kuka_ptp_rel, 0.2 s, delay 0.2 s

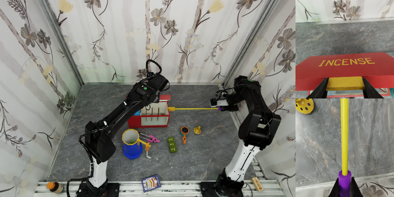R joints -17 117 107 -73 -9 -107, 413 -400 136, 15 12 -98, 99 0 15, 16. L joints -40 110 115 -62 -26 -31, 413 58 260, 66 3 -75, -2 -100 -6, 56. Camera -123 75 891, 63 -2 -77, -1 -100 1

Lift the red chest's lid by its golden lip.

R: PTP_REL {A1 -0.01, A2 -0.11, A3 -0.32, A4 0.22, A5 -0.01, A6 -0.01}
R: GRIP(0.6)
L: PTP_REL {A1 1.70, A2 5.09, A3 7.55, A4 -1.55, A5 1.04, A6 1.42}
L: GRIP(52.1)
